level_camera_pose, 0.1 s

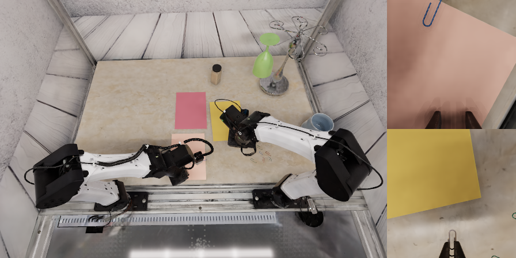R 174 772 346, 8 97 25, 99 -4 -17, 7. L -60 810 230, 28 95 15, 43 2 -90, 22. Camera 825, -2 88 47, 100 2 0
R544693337508597525599496483007 L485703308528595515543502410022

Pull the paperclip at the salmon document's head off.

R551693332505597524599499485002 L482707306524596512542501409022
